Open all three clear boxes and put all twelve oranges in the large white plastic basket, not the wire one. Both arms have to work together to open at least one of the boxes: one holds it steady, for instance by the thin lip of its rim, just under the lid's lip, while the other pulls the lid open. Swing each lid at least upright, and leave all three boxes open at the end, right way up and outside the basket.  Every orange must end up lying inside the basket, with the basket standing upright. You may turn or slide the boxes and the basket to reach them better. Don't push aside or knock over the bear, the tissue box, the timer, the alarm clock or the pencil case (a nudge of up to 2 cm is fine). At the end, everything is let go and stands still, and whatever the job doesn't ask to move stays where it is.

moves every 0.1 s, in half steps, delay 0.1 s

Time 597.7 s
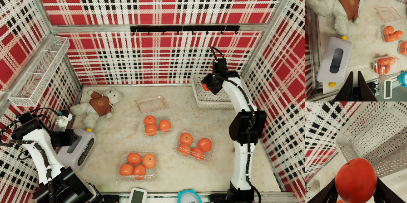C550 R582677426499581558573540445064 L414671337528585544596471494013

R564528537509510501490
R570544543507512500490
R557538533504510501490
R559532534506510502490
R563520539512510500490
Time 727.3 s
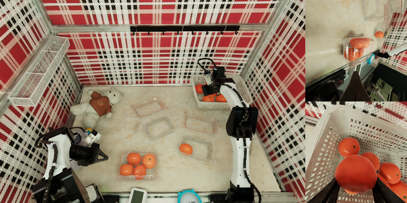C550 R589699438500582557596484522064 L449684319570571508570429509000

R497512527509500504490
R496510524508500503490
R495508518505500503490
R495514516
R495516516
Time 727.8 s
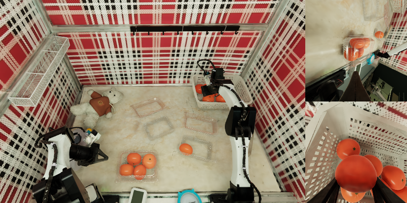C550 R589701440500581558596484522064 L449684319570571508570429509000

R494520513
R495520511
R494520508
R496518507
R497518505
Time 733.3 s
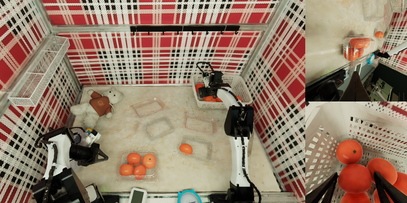C550 R588706443499578563596484521083 L449684319570571508570429509000

R500470486
R500440481
R502408479497500501500
R497368457494496501500
R490336438494494501500
R491372441494494501496
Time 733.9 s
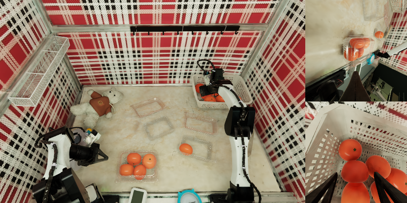C550 R588699440499581559596486522083 L449684319570571508570429509000

R487400429492492502500
R484430422487490501500
R478446406480490501500
R481456423484490502500
R475458419486490500500
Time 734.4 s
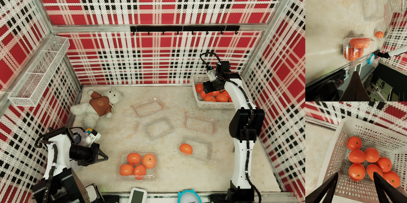C550 R587683428496585553596489526080 L449684319570571508570429509000

R467464411484488499500
R462466398481488500500
R466464420486490500500
R465468419487490498500
R462474415485490497500
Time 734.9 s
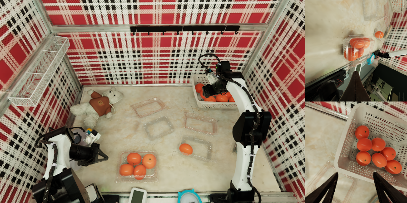C550 R582679415493589545595492531080 L449684319570571508570429509000

R458480400479490496500
R466478418484492495500
R467480419486494493500
R466486413484496492500
R461490403481496490500
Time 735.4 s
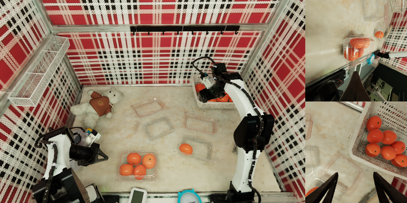C550 R574678402493594534593493537080 L449684319570571508570429509000

R469488420484498492500
R470490418487498491500
R472494415487498491500
R467498401483498489500
R472492422488498492500
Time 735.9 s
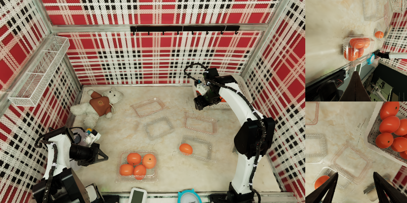C550 R565679388495597524591494542080 L449684319570571508570429509000

R474492423488498492500
R477496418487498491500
R472500405485498490500
R477496418488496492500
R477494418488496492500
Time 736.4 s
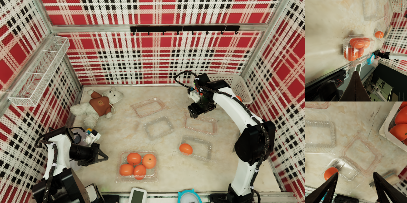C550 R556681375497598517588495547080 L449684319570571508570429509000

R479494416488496492500
R473496403486496493500
R479496416487496494500
R482496419486496496500
R480498415486496496500
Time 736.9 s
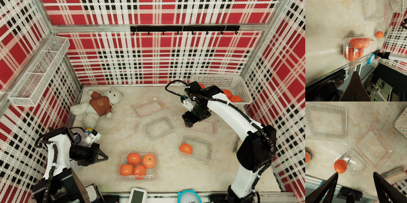C550 R550681364498599512586496550080 L449684319570571508570429509000

R474502401483492496500
R481500416486494496500
R488508427487496498500
R495516439488498497500
R496524440488498497500
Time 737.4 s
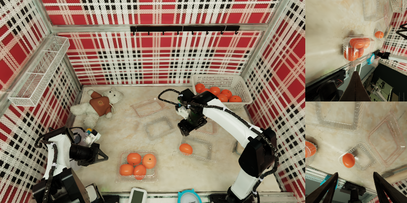C550 R544683353499600505584498555080 L449684319570571508570429509000

R493518450491496499500
R494512458
R497504469
R500504474
R503506478
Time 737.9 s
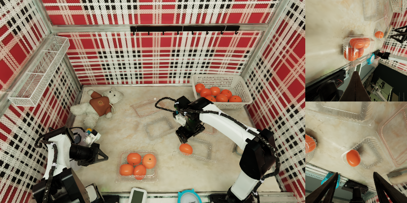C550 R542688346500600500583500556080 L449684319570571508570429509000

R506508480497498501500
R504510479
R503510481
R506510480
R505502482
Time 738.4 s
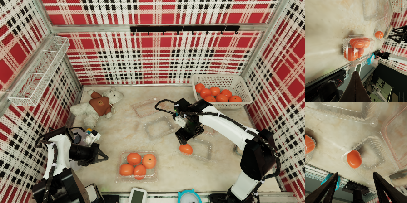C550 R542691345500600499583501556080 L449684319570571508570429509000

R505498484
R505496484
R507496483
R508496481
R507494483
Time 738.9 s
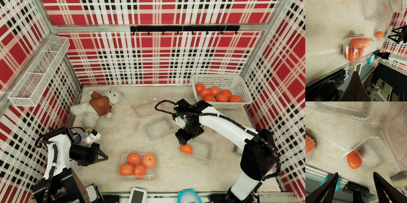C550 R542692345500600499583501556080 L449684319570571508570429509000

R505494489
R503496492
R504502493
R504502493
R503502495
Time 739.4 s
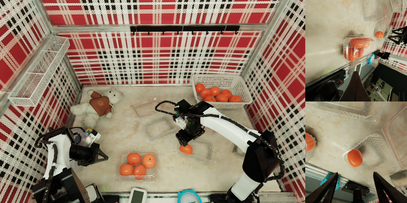C550 R542691344499600499582501557080 L449684319570571508570429509000

hold
hold
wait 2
R502506501502506501500
R503510499502512501500
R504520501502526501500
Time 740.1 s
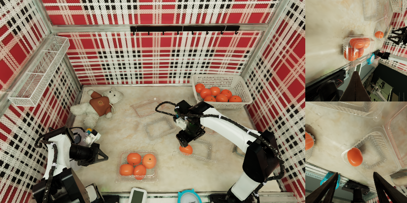C550 R543691342500600498583501556080 L449684319570571508570429509000

R504526505506536502500
R503546509506534502500
R501560513508530503500
R495548518508522506500
R493546524508514506500
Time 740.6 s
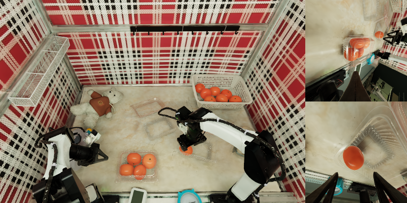C550 R546701339502600495591500542080 L449684319570571508570429509000

R493542529510510507500
R493538524507506504500
R497538522505504503500
R497536522505504503500
R501540520
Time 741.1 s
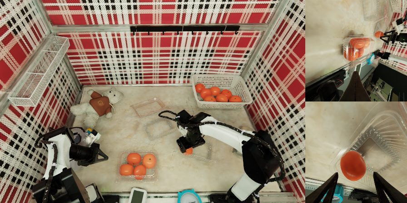C550 R545705340500600499592501540080 L449684319570571508570429509000

R504538519
R508536517
R512540518502504494500
R517544518503504492500
R522548522504504491500
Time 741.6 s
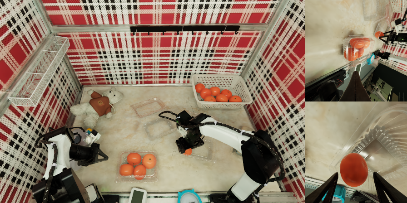C550 R543707339494600497592507540080 L449684319570571508570429509000

R523552523503504488500
R528548523504504486500
R533546526507504483500
R536544526505504482500
R536544526506504480500
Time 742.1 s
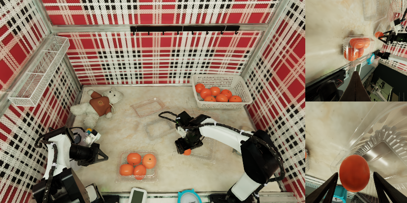C550 R541708339491599496591510540080 L449684319570571508570429509000

R537542524506504480500
R537542524506504480500
R537542524506504480461
R537542524506504480461
R541544525505504477479
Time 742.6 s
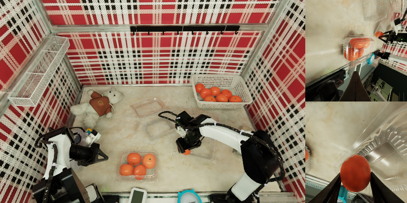C550 R541708340491600498591509540053 L449684319570571508570429509000

R533538522503504481489
R523528515502502487489
R519526510500502488489
R516522505498502492490
R515520503498502492490
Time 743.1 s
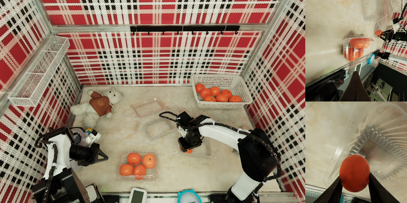C550 R543711342495600500592504539053 L449684319570571508570429509000

R515520503498502492490
R515520503498502492490
R515520503498502492490
R515520503498502492490
R515520503498502492490
R515520503498502492490
R515498503498502492490
R515476503498502492490
R515432503498502492490
R509390504497502493490
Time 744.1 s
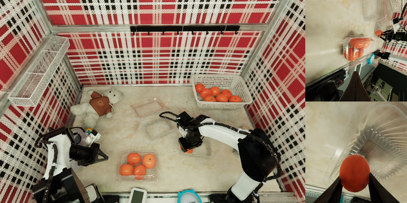C550 R545710342498600500592502539053 L449684319570571508570429509000

R515366529504506498490
R531364544509512501490
R551396553510516499490
R559424556511518498490
R555442558513516499490
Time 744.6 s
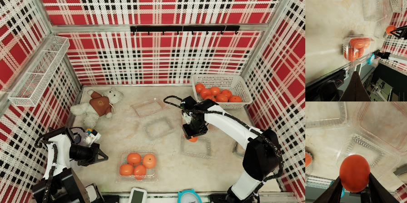C550 R551690352500600504595499530053 L449684319570571508570429509000

R532458543510508499490
R529464550513508502490
R532468560513510502490
R539464576518512502490
R530468563518510502490
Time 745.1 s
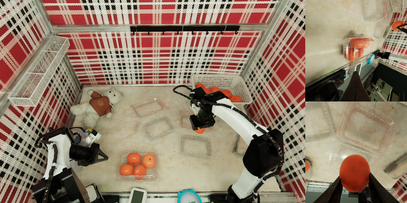C550 R559684362502599510598496521053 L449684319570571508570429509000

R527466564519508503490
R528464571521510504490
R533456589526512508490
R526462573523510505490
R528464571523508505490
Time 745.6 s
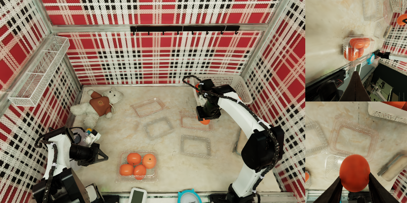C550 R568681373503598518599495511053 L449684319570571508570429509000

R527462575524508507490
R533456591529510507490
R527462575524508507490
R526460577524508507490
R528460581527508506490
